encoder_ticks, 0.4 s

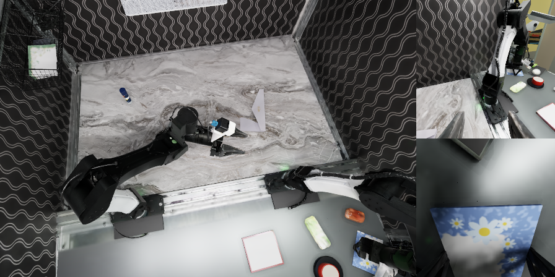R joints -147 114 77 -53 -2 65, -299 -499 13, 1 -1 -100, 55 84 0, 90. L joints -56 83 45 32 56 5, 107 -93 254, -36 -93 -7, -93 36 1, 51. Camera -111 50 889, 37 -7 -93, -18 -98 0
372,3349,2921,1444,2028,2792,90,1408,2994,2555,2417,2682,2101,51

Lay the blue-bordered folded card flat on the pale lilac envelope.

377,3359,2913,1458,2033,2792,87,1408,2994,2555,2417,2682,2101,50
